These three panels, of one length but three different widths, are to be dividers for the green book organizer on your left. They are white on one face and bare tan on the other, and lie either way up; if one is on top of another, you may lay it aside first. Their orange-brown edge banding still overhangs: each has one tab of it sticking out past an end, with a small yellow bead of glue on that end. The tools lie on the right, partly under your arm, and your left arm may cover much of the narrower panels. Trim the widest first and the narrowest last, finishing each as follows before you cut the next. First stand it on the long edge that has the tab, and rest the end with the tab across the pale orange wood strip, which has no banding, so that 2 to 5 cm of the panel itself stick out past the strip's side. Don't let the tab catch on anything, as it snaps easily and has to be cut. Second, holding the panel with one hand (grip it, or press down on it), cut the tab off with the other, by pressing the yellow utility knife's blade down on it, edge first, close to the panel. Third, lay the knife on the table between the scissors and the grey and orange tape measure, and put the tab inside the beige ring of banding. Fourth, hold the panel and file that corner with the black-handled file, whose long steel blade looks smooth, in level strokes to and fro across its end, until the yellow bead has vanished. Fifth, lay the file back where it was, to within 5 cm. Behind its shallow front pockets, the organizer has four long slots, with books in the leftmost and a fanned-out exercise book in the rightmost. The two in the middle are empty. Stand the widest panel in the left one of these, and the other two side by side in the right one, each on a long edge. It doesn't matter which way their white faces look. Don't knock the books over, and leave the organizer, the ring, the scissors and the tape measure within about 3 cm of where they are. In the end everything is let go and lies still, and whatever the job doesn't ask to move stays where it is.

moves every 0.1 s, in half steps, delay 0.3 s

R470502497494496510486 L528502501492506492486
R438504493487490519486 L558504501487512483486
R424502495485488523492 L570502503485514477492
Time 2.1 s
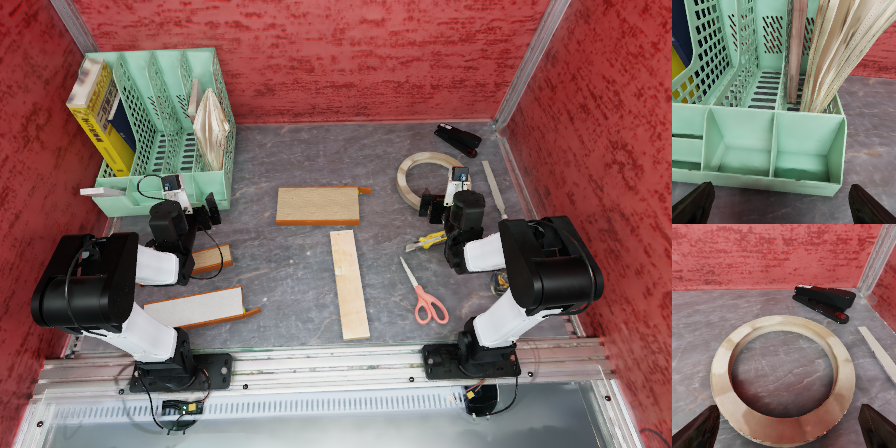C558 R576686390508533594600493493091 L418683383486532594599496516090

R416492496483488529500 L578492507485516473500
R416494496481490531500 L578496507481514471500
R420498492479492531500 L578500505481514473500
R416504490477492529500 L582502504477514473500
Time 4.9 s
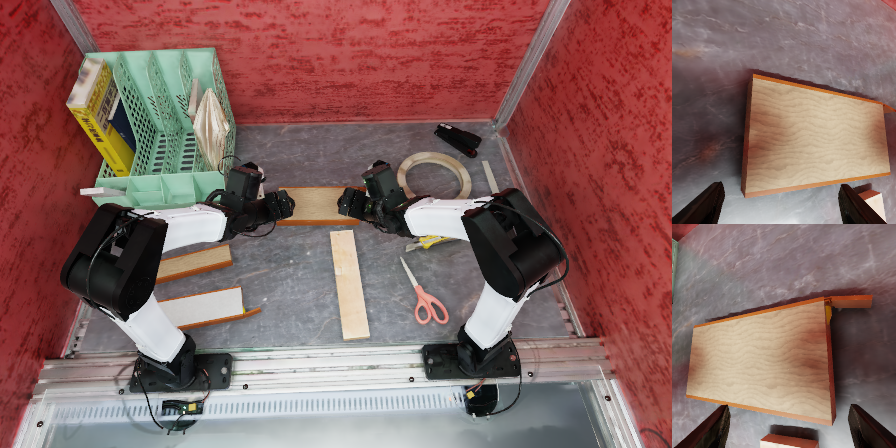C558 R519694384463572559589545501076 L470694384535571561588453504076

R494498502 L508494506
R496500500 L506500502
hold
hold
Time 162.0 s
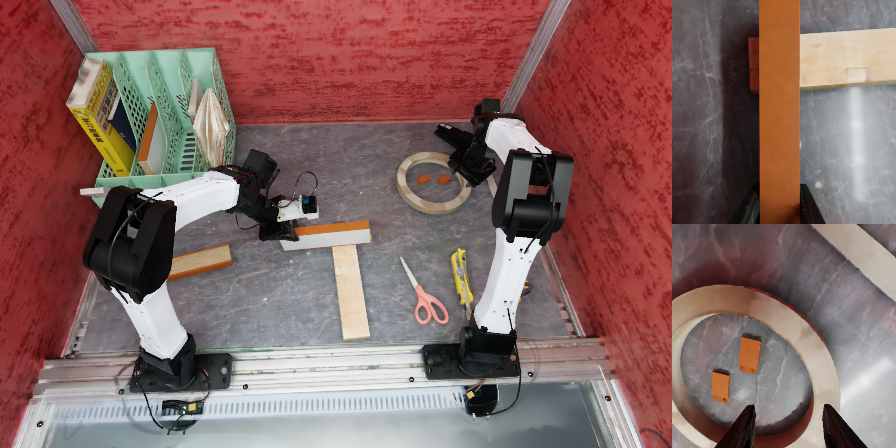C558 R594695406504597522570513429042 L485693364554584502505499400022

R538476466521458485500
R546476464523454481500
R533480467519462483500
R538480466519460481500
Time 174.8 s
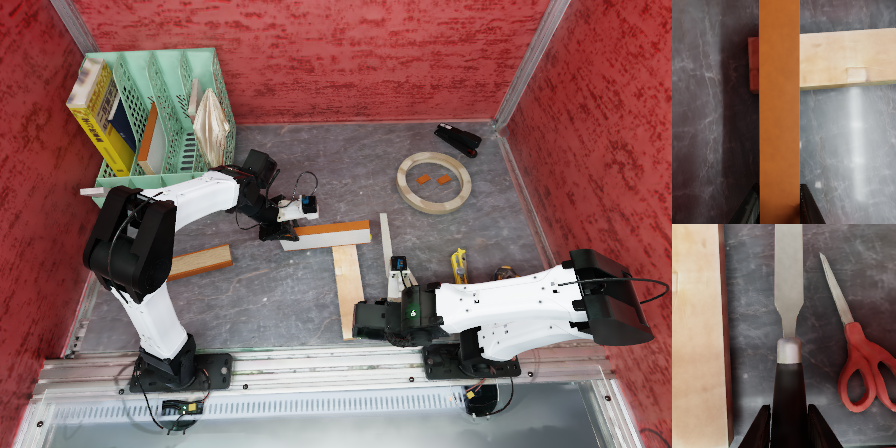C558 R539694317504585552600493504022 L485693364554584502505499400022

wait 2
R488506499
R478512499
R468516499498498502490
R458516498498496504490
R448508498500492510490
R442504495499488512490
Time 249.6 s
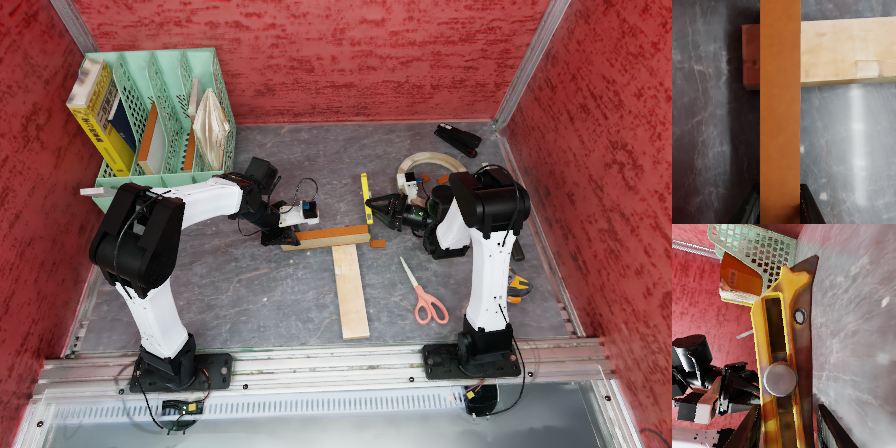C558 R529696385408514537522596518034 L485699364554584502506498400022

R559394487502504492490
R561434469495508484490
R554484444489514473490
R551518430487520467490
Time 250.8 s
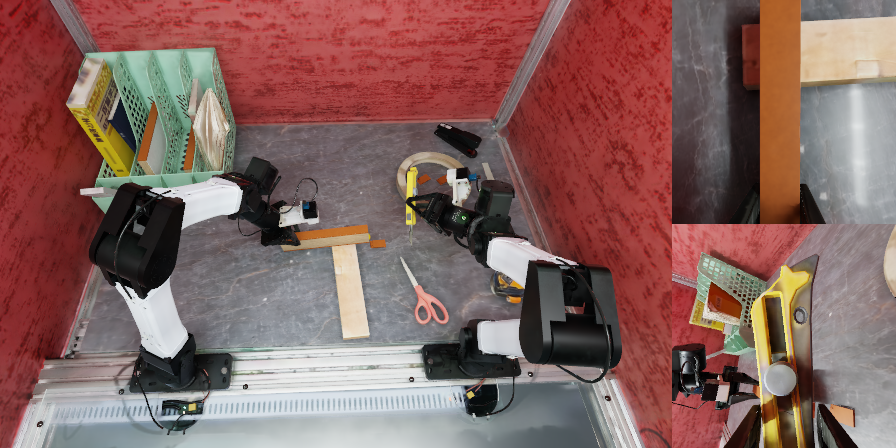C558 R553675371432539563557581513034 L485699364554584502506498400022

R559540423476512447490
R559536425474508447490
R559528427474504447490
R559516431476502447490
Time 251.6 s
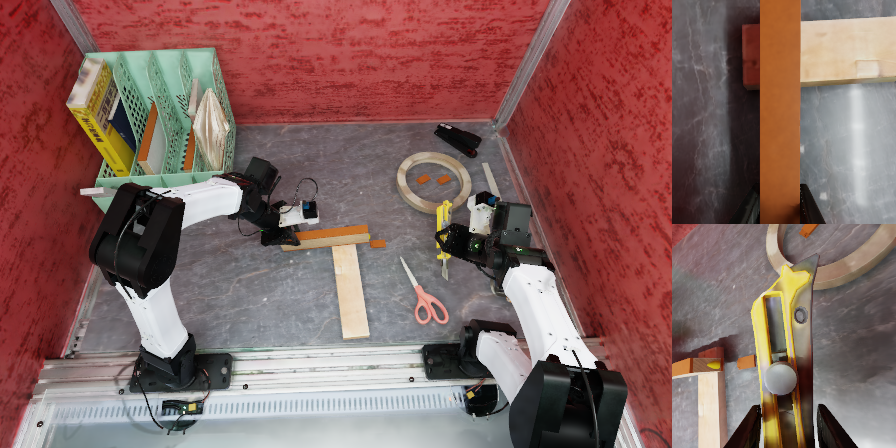C558 R570683353471573561591541494034 L485699364554584502506498400022

R553516432472494453490
R549520438474494457490
R536538450479494467490
R526556459485496475490
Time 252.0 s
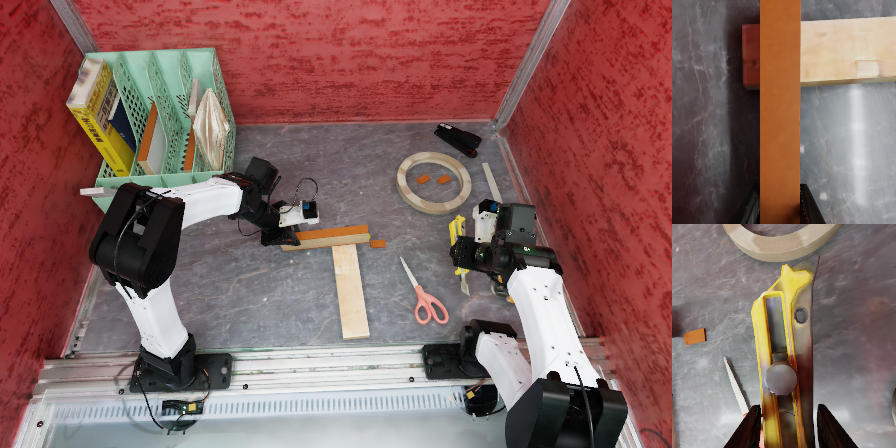C558 R579685345490585551598516492034 L485699364554584502506498400022

R515574469489498485490
R507570482494498492490
R502550498
R502534510508498498490
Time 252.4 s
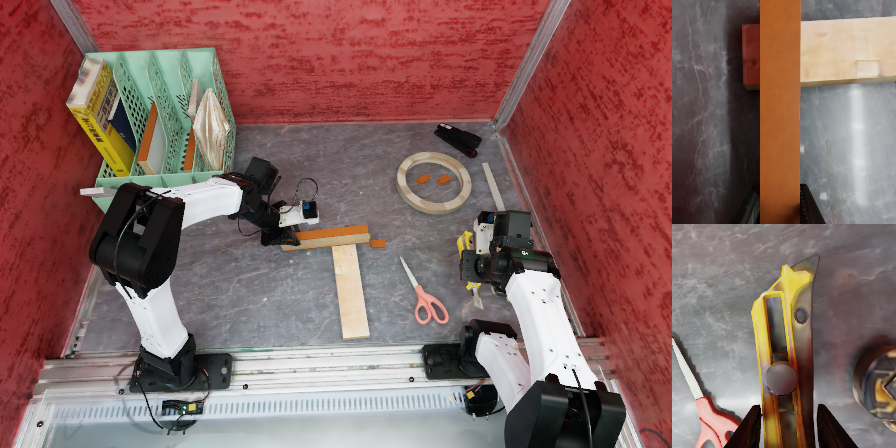C558 R584692338503591542600500493034 L485699364554584502506498400022

R500528510506498498490
R498524508
R498514506
R498510504
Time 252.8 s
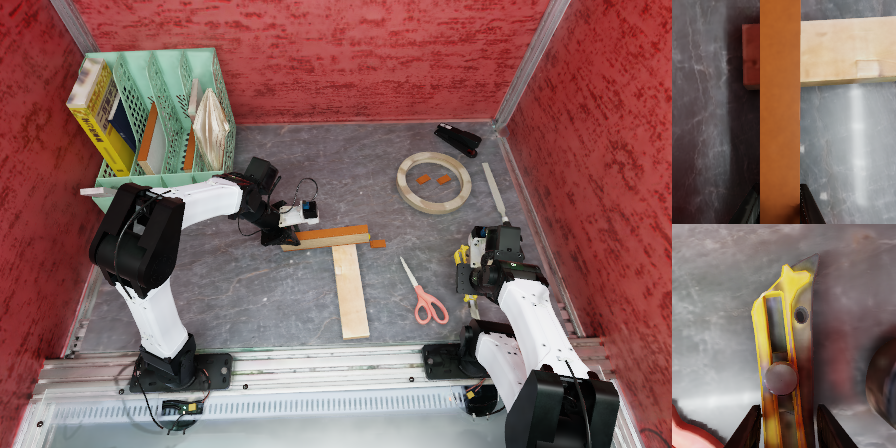C558 R585702337505591540600497494034 L485699364554584502506498400022

R496510502
R496516500
R496518496
R496518496
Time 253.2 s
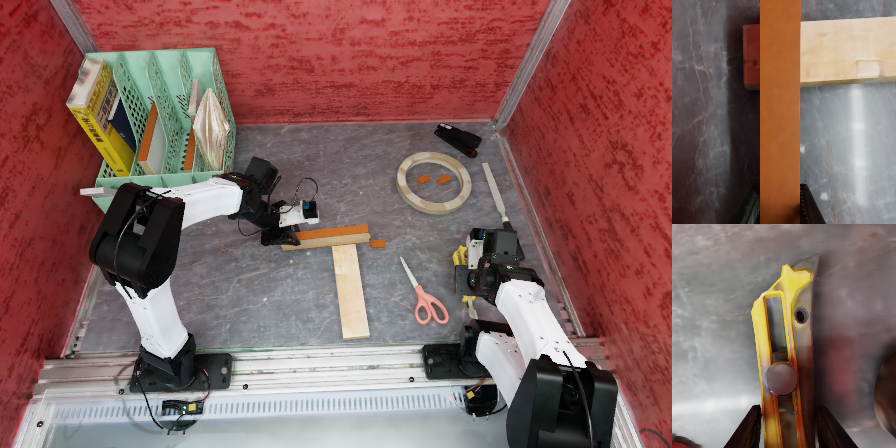C558 R585705338506591542600497494034 L485699364554584502506499400022

R496512498
R496506500
R496502500
R496500498
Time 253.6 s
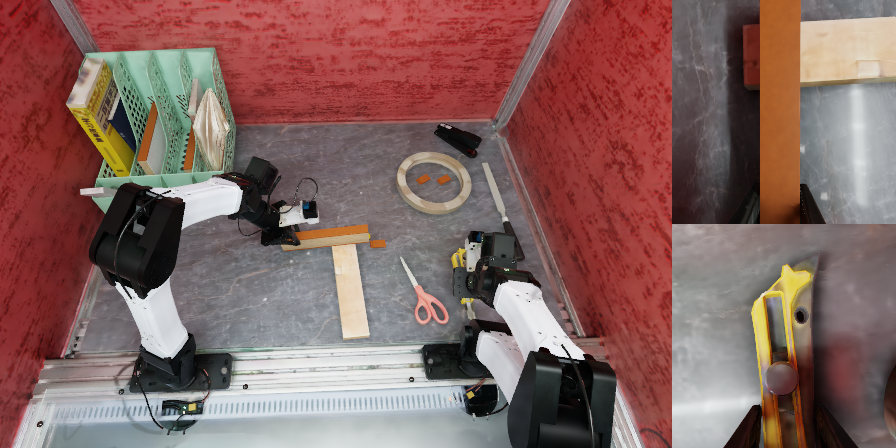C558 R585708337506591542600497494034 L485699364554584502506499400022

R496500494
R494502494
R494502492
R496504492
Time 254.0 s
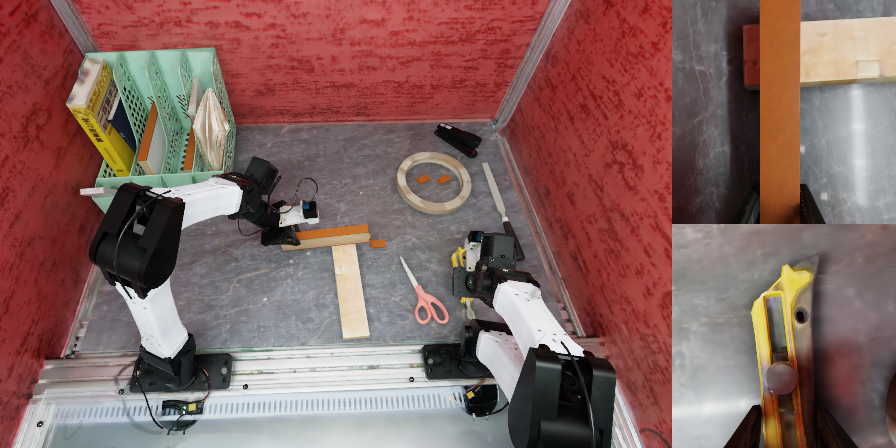C558 R585708338506590543600496494034 L485699364554584502506499400022

R498502492
R500502494
R500502494
R500502496
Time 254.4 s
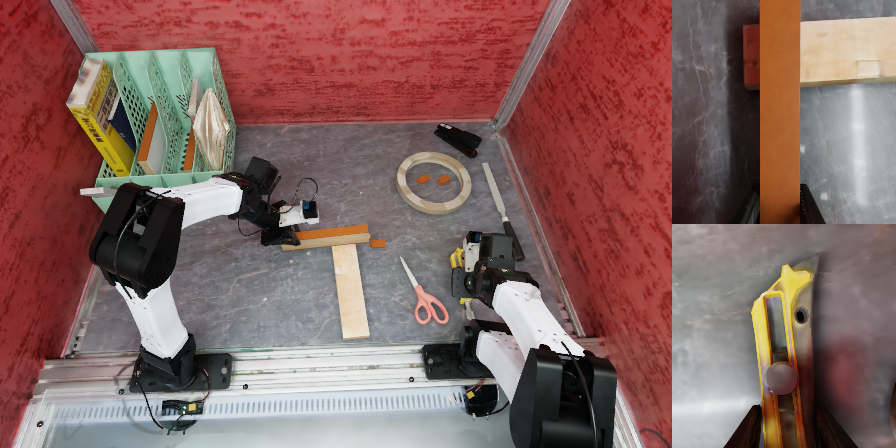C558 R584708338505590542600496496034 L485699364554584502506499400022

R500502496
R500502496
R500502496
R500502496
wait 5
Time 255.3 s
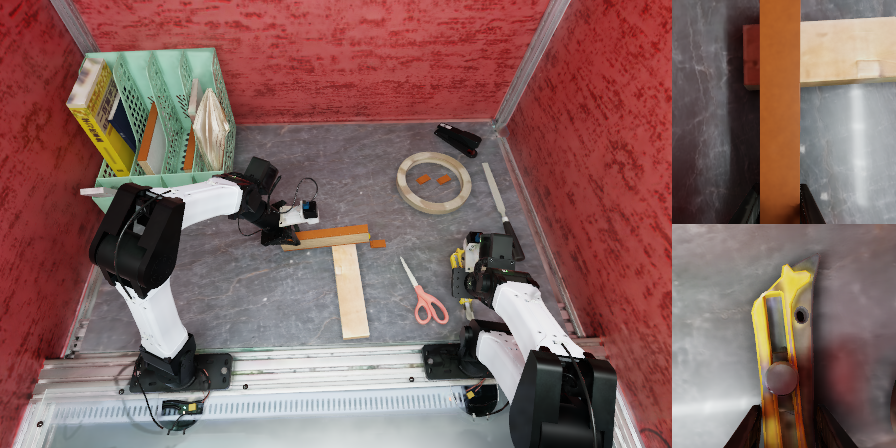C558 R584708338505591542600497495034 L485699364554584502506499400022

R500502498500500500517
R500502498500500500517
R500502498500500500515
hold
R500498504
R500498504
R500460504
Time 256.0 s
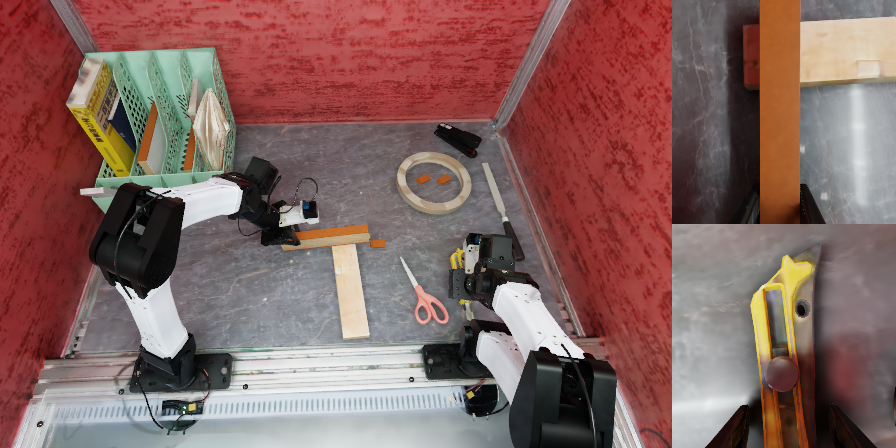C558 R584709337505591541600497495050 L485699364554584502506499400022

R502422504
R489412514500508506490
R477424519495516514490
R461466514487526523495
R451492512481534529500
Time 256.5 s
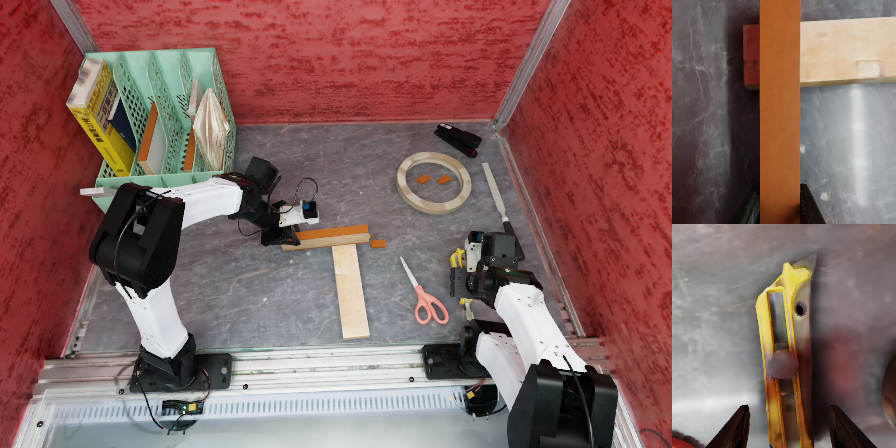C558 R584703337505590543600497494048 L485699364554584502506499400022

R447494524485540531500
R446486536489544534500
R446480544493548534500
R444480548493548534500
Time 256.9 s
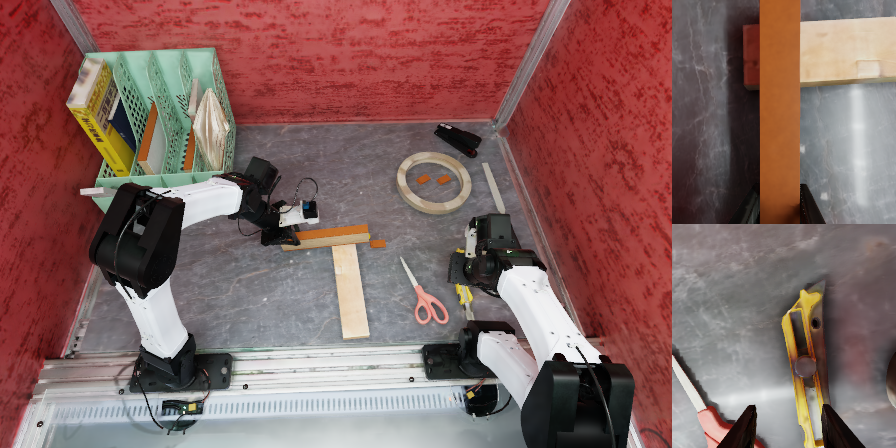C558 R579698339500593536599506484040 L485699364554584502506499400022

R440480549493548532500
R438482551493548532500
R438482551491548532500
R438482549489548530500
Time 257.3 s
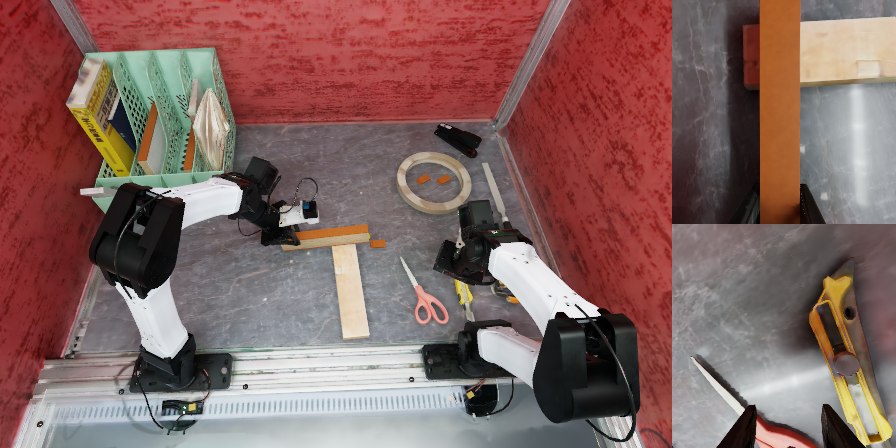C558 R571698343494596527592516463040 L485699364554584502506499400022

R438482549485548527500
R436484547485548527500
R438486545481548525500
R438488541479548525500
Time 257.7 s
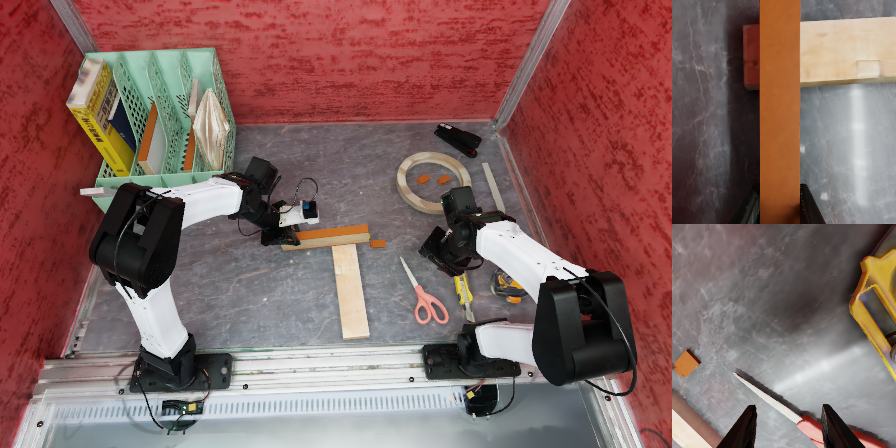C558 R563698348487597521579523442040 L485699364554584502506499400022

R438488541477546523500
R436488535475546521500
R439490531473546519500
R439492529471546517500
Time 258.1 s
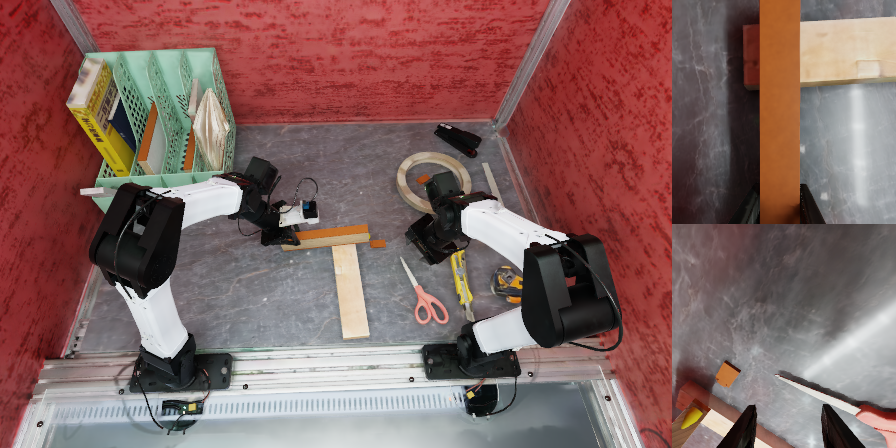C558 R555697354481597515561524424040 L485699364554584502506499400022

R457494518477534511500
R461494514478530509500
R463494512478528509500
R461494516478526507500
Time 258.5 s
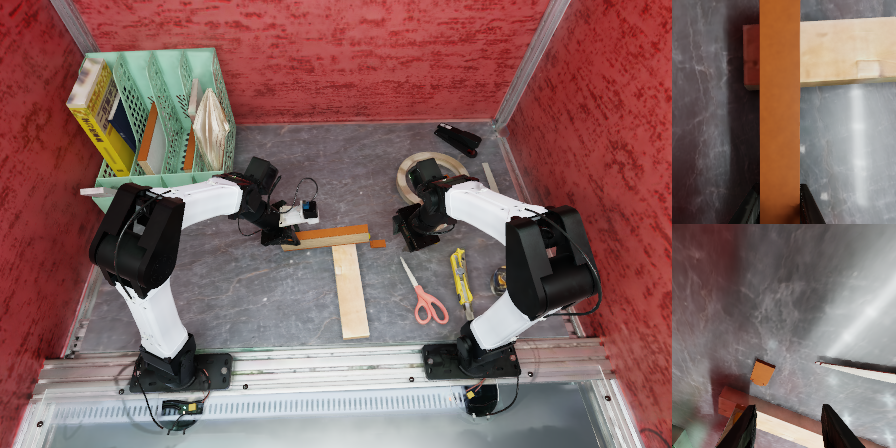C558 R546697360475596508541518411040 L485699364554584502506499400022

R472496509482518505500
R476496505484516505500
R478498501486514505500
R476498505486514503500
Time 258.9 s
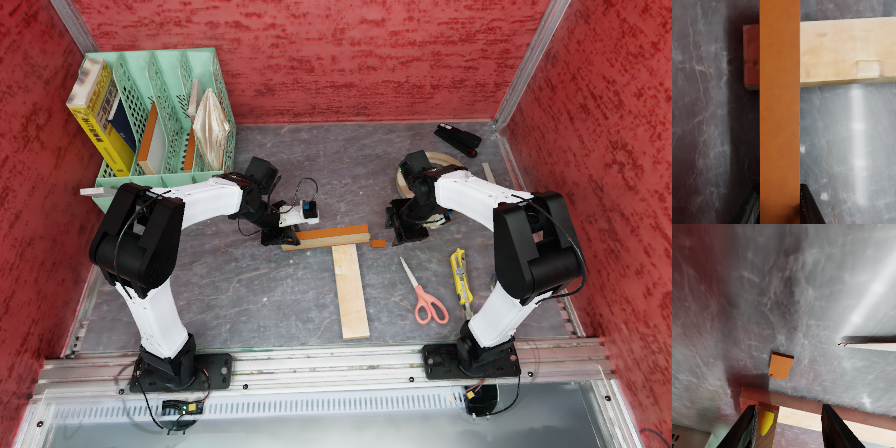C558 R541696363472596504528512405040 L485699364554584502506499400022

R474498507486512503500
R476498509486512503500
R476498507486514505500
R482498501488510503500
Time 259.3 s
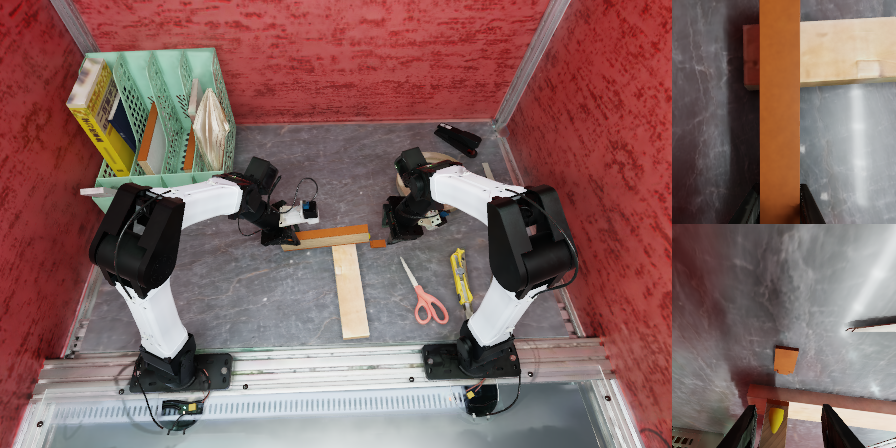C558 R539696364470595501520507402040 L485699364554584502506499400022

R486498497490506502500
R490498498492502502500
R490500498
R492500498
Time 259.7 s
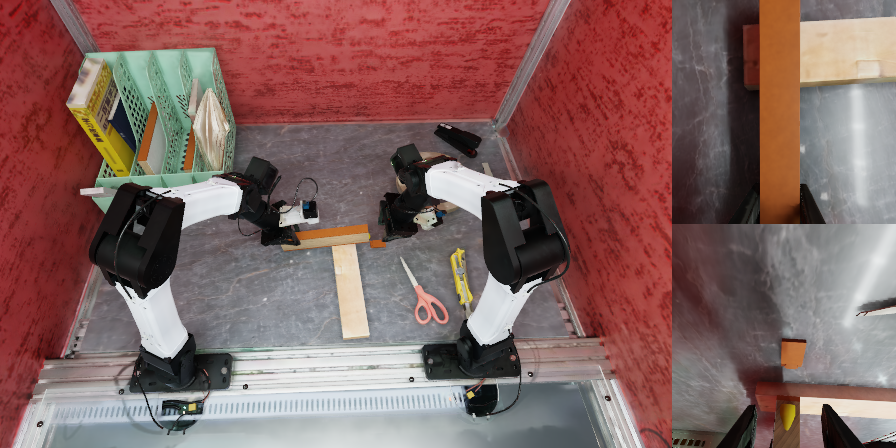C558 R537696366468595499514503401040 L485699364554584502506499400022

R492500498
R494500500
R496500498
hold
